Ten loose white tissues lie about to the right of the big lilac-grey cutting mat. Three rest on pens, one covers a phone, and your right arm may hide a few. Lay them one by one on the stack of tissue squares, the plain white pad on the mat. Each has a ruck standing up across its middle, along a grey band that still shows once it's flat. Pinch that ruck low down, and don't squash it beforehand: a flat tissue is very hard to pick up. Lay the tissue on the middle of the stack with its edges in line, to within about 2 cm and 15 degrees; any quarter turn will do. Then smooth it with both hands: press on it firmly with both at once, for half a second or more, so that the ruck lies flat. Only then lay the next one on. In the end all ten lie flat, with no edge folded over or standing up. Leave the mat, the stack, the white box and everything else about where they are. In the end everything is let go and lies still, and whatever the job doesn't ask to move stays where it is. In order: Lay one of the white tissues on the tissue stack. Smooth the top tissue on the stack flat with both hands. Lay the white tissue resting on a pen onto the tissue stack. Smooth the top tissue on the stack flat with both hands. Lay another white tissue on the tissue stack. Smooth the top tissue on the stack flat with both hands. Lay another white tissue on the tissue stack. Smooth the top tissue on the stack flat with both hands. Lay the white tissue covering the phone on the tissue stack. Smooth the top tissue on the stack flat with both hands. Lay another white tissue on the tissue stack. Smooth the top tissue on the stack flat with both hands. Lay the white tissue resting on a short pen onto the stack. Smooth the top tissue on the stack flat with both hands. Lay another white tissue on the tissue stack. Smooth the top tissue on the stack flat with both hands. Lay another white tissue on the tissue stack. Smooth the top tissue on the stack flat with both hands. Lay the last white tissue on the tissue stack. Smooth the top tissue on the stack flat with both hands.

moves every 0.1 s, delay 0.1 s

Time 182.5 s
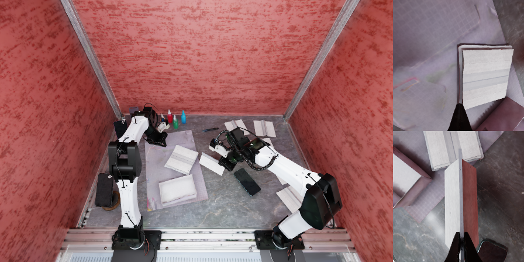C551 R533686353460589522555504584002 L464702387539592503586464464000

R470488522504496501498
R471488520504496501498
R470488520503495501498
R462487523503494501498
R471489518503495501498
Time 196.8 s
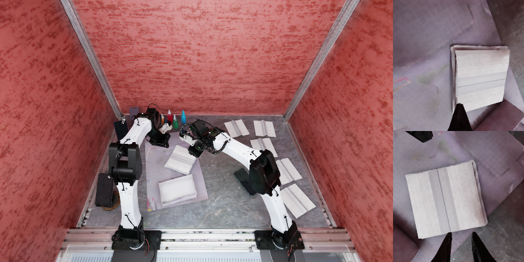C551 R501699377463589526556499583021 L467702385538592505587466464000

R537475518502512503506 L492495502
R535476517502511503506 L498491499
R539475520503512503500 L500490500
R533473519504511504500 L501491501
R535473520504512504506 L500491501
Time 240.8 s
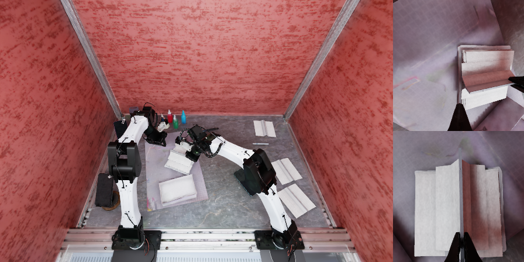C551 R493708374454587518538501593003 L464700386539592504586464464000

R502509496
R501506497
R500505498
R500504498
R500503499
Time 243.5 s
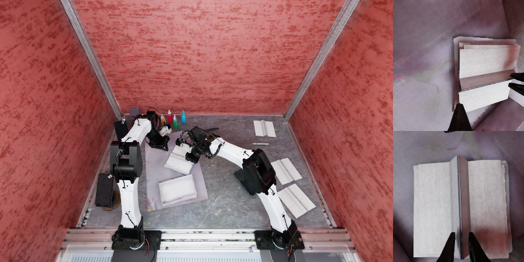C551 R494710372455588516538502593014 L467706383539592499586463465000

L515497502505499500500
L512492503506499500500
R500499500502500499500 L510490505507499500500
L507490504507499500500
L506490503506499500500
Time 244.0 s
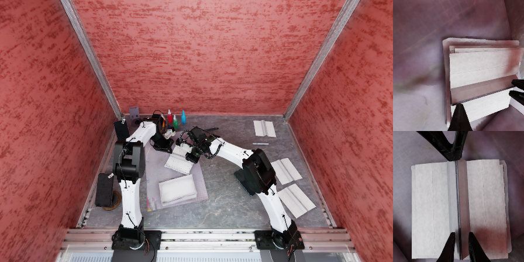C551 R494711373455588517539501592014 L472711381539592498586463466000

R499497499 L507488504507500500500
R499496500 L507488504507500500500
R500496500 L508489503506500500500
R500496500 L506488504506500499500
R500496500 L504486505506500499500
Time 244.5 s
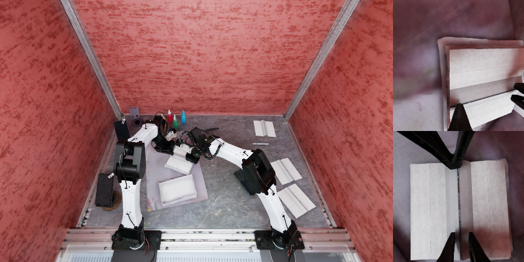C551 R494711373456588518539501592014 L474714381538592498587464466000

R499496500 L503485505506500499500
R499496500 L502484504505500499500
R499496500 L502484504505500499500
R499496500 L502484504505500499500
R500496501 L502485504505500499500
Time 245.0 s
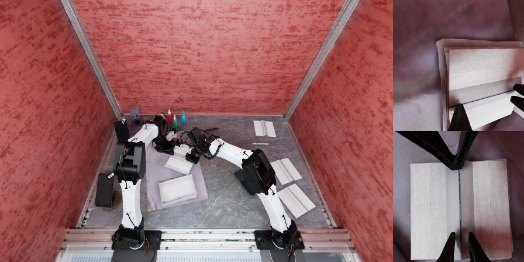C551 R494712372456588518539501592014 L474713381538592500587464465000

R500496501 L502489503504500500500
R500496501 L502495501
R500496501
R500496501 L500503499
R500497501 L499503500
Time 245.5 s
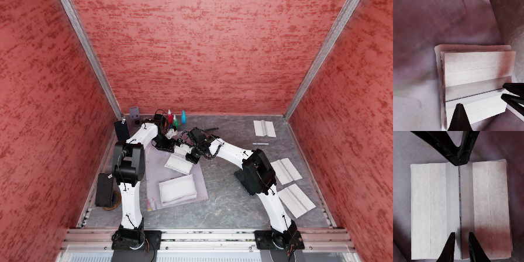C551 R494711372456588518539500592014 L475709382539592504586465464000

L499502500
L499502500
L499502500
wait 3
R500501500500500500494 L500506501
R500503500500500500494 L500511501
R500506500 L500516501
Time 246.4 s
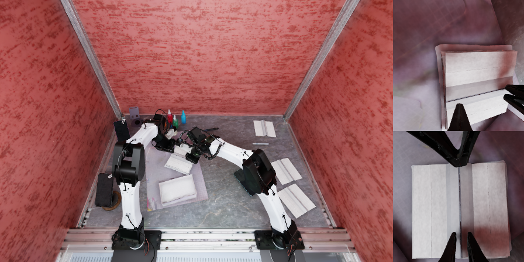C551 R494711372456588518539500592009 L474710382539592504587465464000

R500510500 L500520500
R500513500 L500521501
R501515499 L500522500
R501513499 L500518501
R502515499 L500517500497500500500
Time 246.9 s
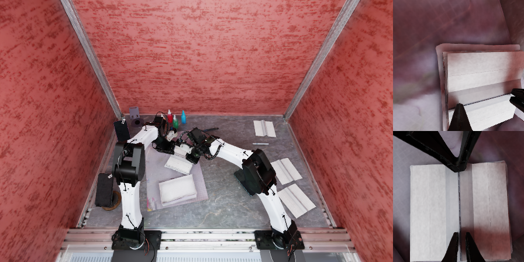C551 R494712373455587519539500592007 L474714382539592505586466463000

R502516498499500498500 L500516499497500500500
R503518497499500497500 L499517498496500500500
R504519497498500497500 L499517497496500501500
R504522496498500496500 L499518496496501501500
R504522496498500496500 L499518496496501501500
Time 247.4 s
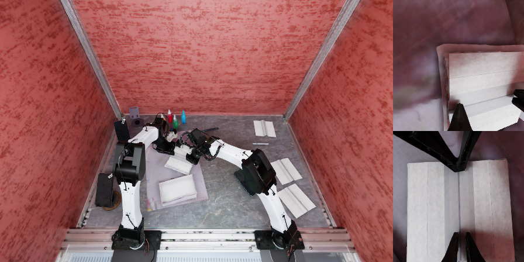C551 R494713373455587519539499592007 L474715382539592505586466463000

R503521497498500496500 L499517496496501501500
R503520496498500497500 L499517496496500501500
R502519496498500497500 L499517496496500501500
R502519496498500497500 L499517496496500501500
R502518496498500497500 L499517496496501501500
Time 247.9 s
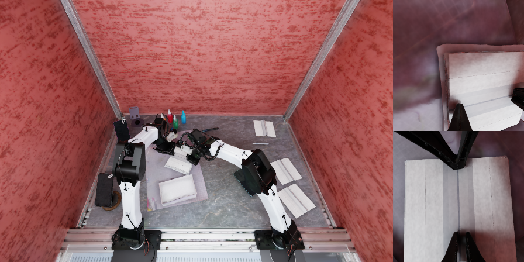C551 R494714373456588520539499592007 L474715382539592505587466463000

R502518496497500497500 L499516496496501501500
R502517496497500497500 L499516496496500501500
R502516496497500498500 L499516496496500501500
R502515496497500498500 L499516496496500501500
R502515496497500498500 L499516496496500501500
R503514496497500498500 L499516496496500501500
R503514496497500498500 L499516496496500501500
R503514496497500498500 L499516496496500501500
R503514496497500497500 L499516496496500501500
R503514496497500497500 L499516496496500501500
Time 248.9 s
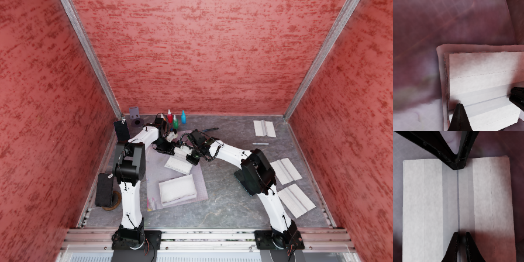C551 R494714373456588520539498592007 L474716382539592505586466463000

R503514496497500497500 L499516496496500501500
R503513496497500498500 L499516496496500501500
R503513496497500498500 L499516496496500501500
R503514496497500497500 L499516496496500501500
R502500498498500499500 L499503498497500500500
R501487500499500501500 L500490499498499500500
R501465500498502501500 L499470500
R502443500498504501500 L498450500
R509432499499508501506 L491448505
R516428499501510502506 L483457505
R523433495501512502500 L479469501
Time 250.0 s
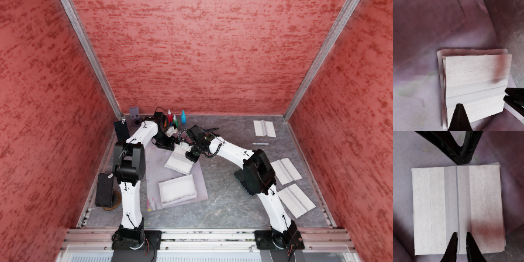C551 R495708373458589519541500591010 L474705384538592505587466463000

R533439495502512503505 L473482501
R540447495504512504505 L473491503
R550460495503512504500 L474497505
R537467502504510504500 L483497503
R534468506506510506500 L491493501
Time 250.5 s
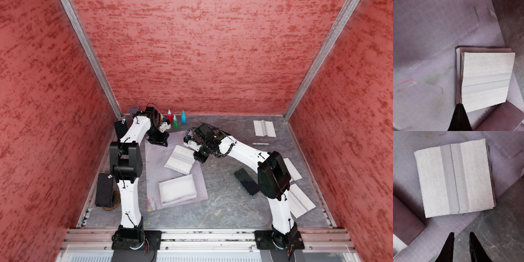C551 R508700367464591520551501586016 L465702387538593504588466466000

R532468505507509507500 L497491499501502498500
R541469501507510506500 L499490500502502498500
R530464507508508507500 L499490501
R529464508509508507508 L499490501
R531468506508508507508 L499490501
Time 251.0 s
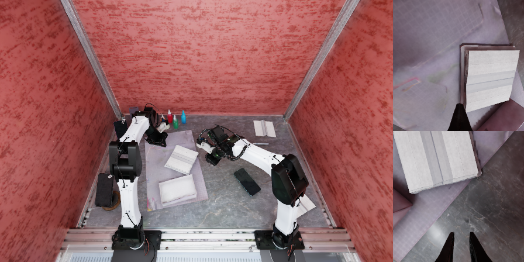C551 R522700365466591523558501581018 L464702387538593503587466465000

R541473501507509506505 L499491501
R531471505507508506500 L500493501
R529471505508507506500 L501494500
R530472504508507506500 L502495500
R540476500507508505500 L501495501
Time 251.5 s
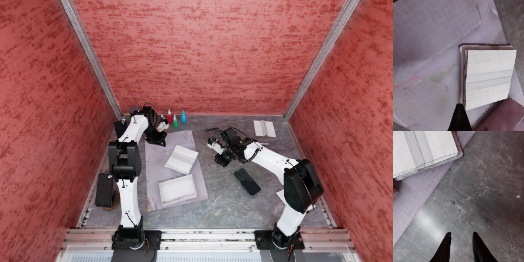C551 R535700364468591526565501576023 L463701387539592503586465464000

R531473503507506505500 L501496501
R529473503508505505508 L500496501
R530476501508505505508 L500497500
R540479497507507505500 L500498500
R530477501507505505500 L500497500
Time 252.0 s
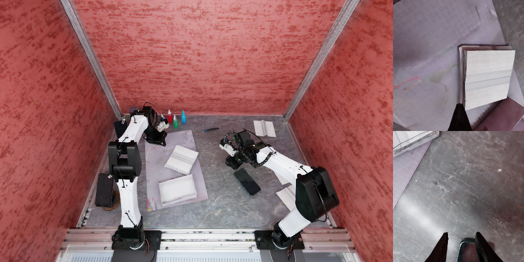C551 R550701361471591530573501569031 L463701387539592503586464464000

R528476502508504505500 L500498500
R529478501507504505500 L500498500
R539481497506506504500
R529480499507504504500
R528481498507503503508
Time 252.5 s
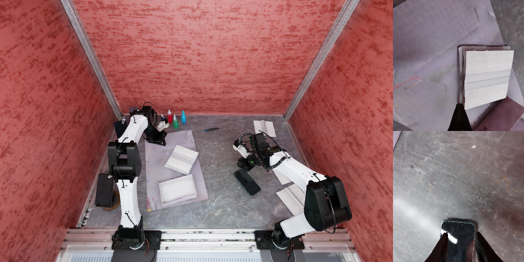C551 R565701360473591533579501561031 L463700387539592504586465464000

R530482496506503503508
R540483496506505503505
R530482498506504503500
R528483495506503503500
R530485493505503503500
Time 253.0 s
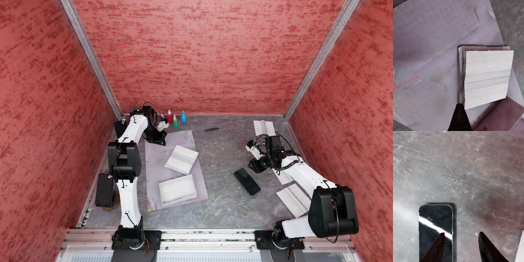C551 R579701359476590537584500555038 L463700387539592504586465464000

R539486492505505503500
R529485494505503502500
R526486493505502502508
R529486492505502502508
R538487491504504502500
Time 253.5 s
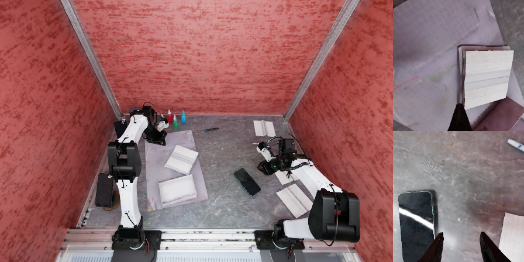C551 R592702356478589539588500548043 L463700387539592504586465464000

R528486493504503501500
R525487493504502501500
R528488492504502502500
R539489491504505502500
R528490492504503501500
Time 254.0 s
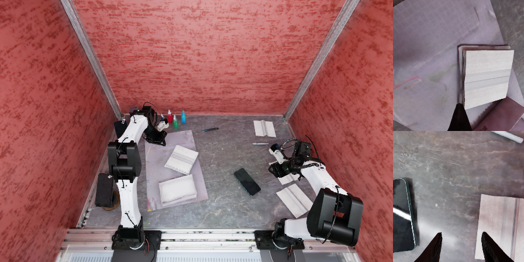C551 R607702354482589541592500540045 L463700387539592504586465464000

R525491494504501501507
R528491494504501502507
R535492493504503502500
R528489496504503501500
R520488501505500500500
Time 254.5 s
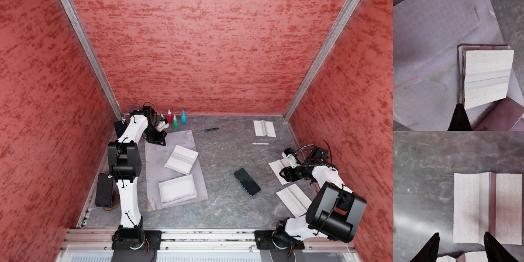C551 R621706350484590541594502533051 L463700387539592504586465464000

R517489504506499500500
R518492503506500500500
R517491504506501500500
R514488506507500499500
R512488506507500499500
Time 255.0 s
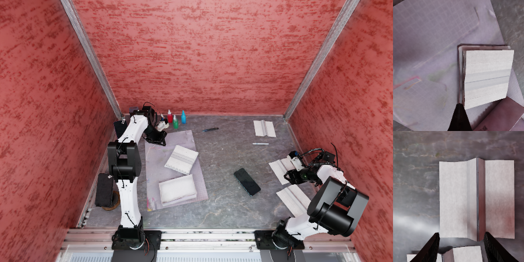C551 R626709348484590540595503531051 L463700387539592504586465464000

R512488506507500499500
R511488505507500499500
R511489505506500500500
R510489505506500500500
R507488505505500500500
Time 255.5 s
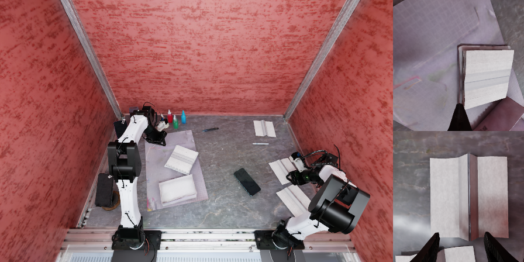C551 R630711348485590541595502531051 L463700387539592504586465464000

R506485506506500499500
R504483506506500499500
R504483506506500499500
R504483505506500500500
R504483505506500500500
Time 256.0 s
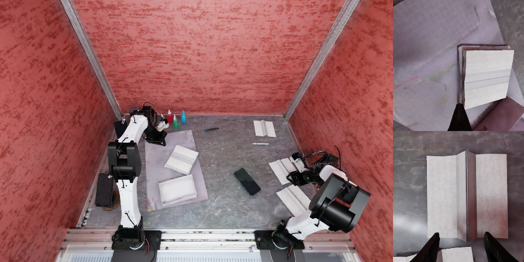C551 R631712348485590542595502531051 L463700387539592504586465464000

R503484505505500499500
R502485504504500499500
R500489503
R499495500
hold
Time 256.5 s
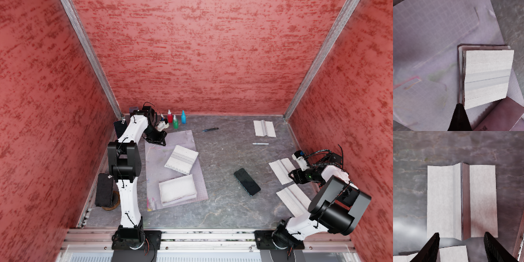C551 R632707350485587547595499531051 L463700387539592504586465464000

R499502498
R500502499
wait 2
R501510502
R501517503
R501523504500499500500
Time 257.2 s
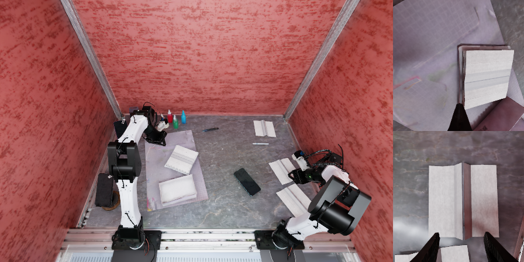C551 R632707350485587546595500531051 L463700387539592504586465464000

R500525503
R498524503
R498519503
R497518503
R497518502
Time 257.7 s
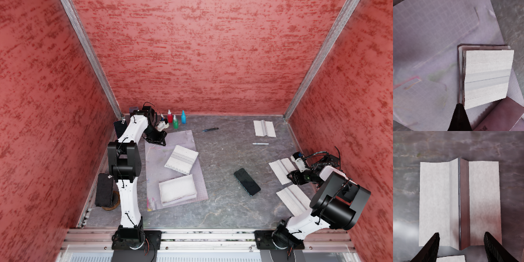C551 R633713351485587547595500531051 L463700387539592504586465464000

R497518502
R496518502
R495516501
R495514500
R495511500
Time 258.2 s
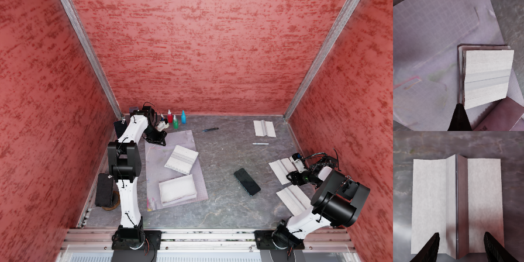C551 R633716351486587547595499531051 L463700387539592504586465464000

R495510500
R494510499
R494510499
R495509498
R497505499
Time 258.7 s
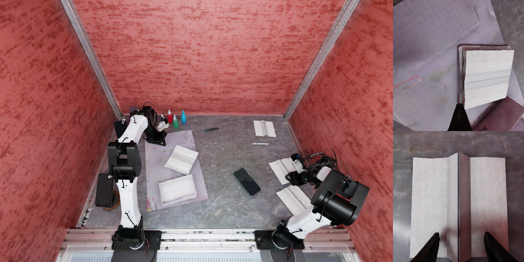C551 R632718351485587547595499532051 L463700387539592504586465464000

hold
hold
hold
hold
hold
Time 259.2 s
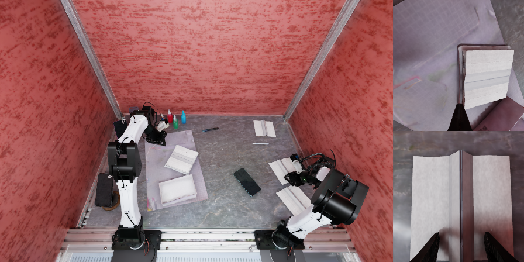C551 R632718351485587546595500532051 L463700387539592504586465464000

R500501499499500500460
R500501499499500500460
R500501499499500500466
R499504496497500500487
R499504496
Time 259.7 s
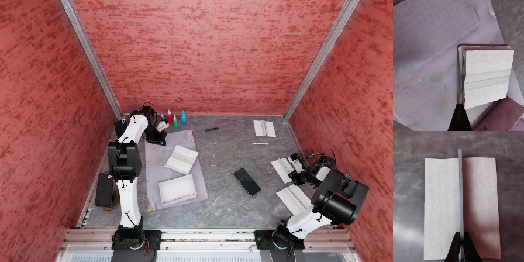C551 R632718352485586548595499532003 L463700387539592504586465464000

R500504496
R500504496
R500503496
R500486496
R500468496
R500448497499499500498
R501432500502497499498
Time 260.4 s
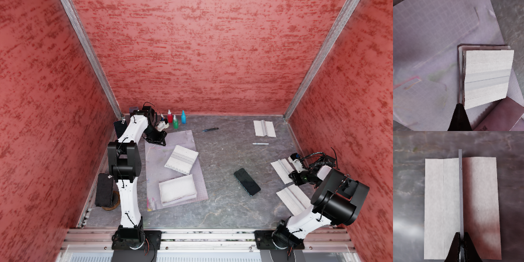C551 R631715351483589543595502531003 L463700387539592504586465464000

R500419504504492499498
R496416502504489499498
R474427501503485501498
R452439500502483502498
R440459501502484503498
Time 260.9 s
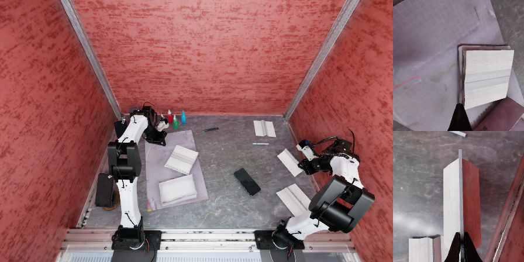C551 R631690353482589542592500540003 L463700387539592504586465464000

R442472503503487503498
R451480505504492502498
R467484505505496502498
R467487505505497501498
R465488506505497501498
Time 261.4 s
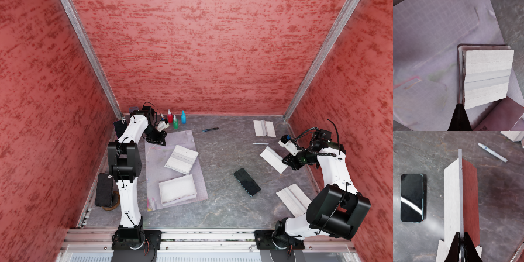C551 R610684354473589535583503556003 L463700387539592504586465464000

R459488509505496501498
R469486511507497501498
R471487512507498501498
R468487513508498500498
R460487514508496500498
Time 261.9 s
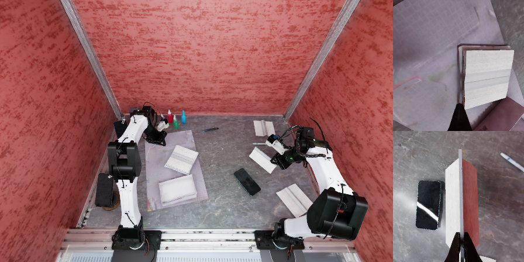C551 R595685355469590530578505562003 L463700387539592504586465464000

R469485513508497501498
R471485514509499502498
R468485515509498502498
R459485517509496502498
R467485516508497503498
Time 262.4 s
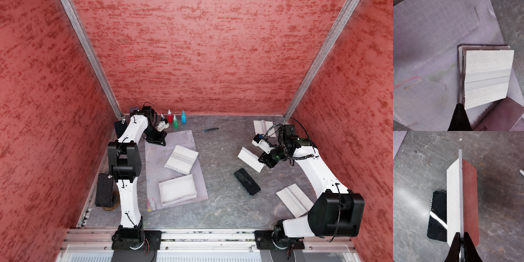C551 R580685356468591528572504569003 L463700387539592504586465464000

R469485518508498503498
R466484521508498503498
R457481523509496503498
R464479522510497504498
R465479522510498505498
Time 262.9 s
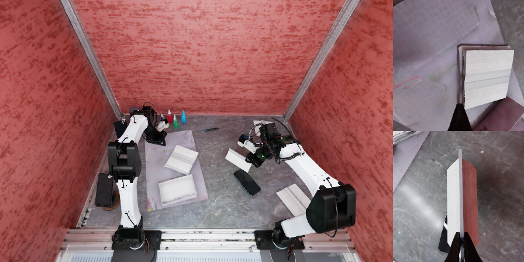C551 R565686356466591523566505575003 L463700387539592504586465464000

R463480522509497505498
R455480524509496505498
R462480521509496505498
R463480520509497505498
R461479521509497506498
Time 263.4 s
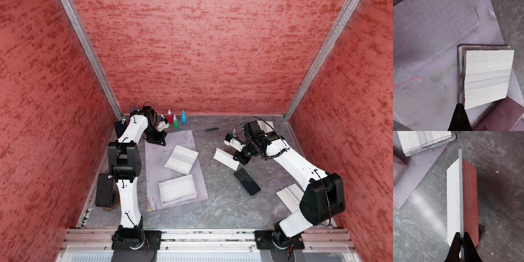C551 R552686359465591521561505579003 L463700387539592504586465464000

R453479523509495506498
R460480520509496506498
R460479519508496507498
R459479520508496507498
R452478522508495507498
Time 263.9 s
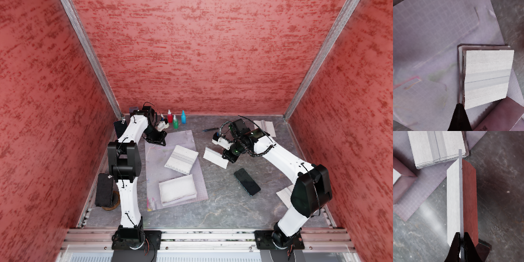C551 R538686361464591519555504584003 L463700387539592504586465464000

R460480517507496506498
R460480515506496506498
R459480515506496506498
R453480516505494506498
R461482512504495506498
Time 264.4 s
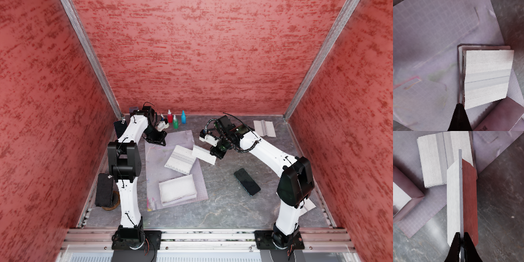C551 R523686365462590518548503588003 L463700387539592504586465464000

R462484511504495506498
R462485511504495506498
R456485513504495507498
R461485511504495506498
R468490510503497506498
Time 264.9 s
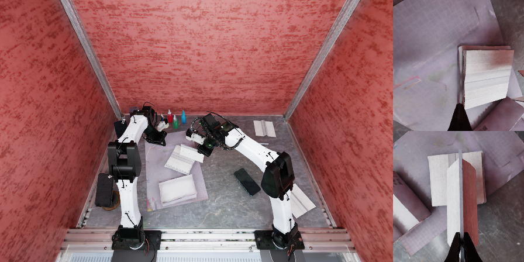C551 R508687368460590516541503591003 L463700387539592504586465464000

R475492510503499506498
R478493511503500506498
R479492511503500506498
R480489511504499507498
R482486511505500507498
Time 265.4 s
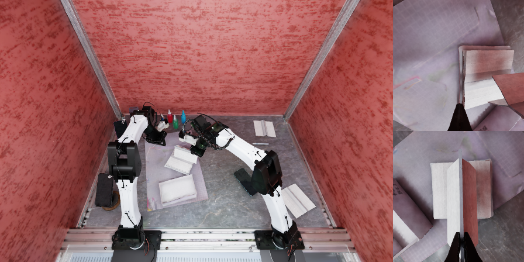C551 R500692369460591513539504592003 L463700387539592504586465464000

R484485510505500507498
R483484511505500507498
R482485512505499507498
R482485512505499507498
R485485510505500507498
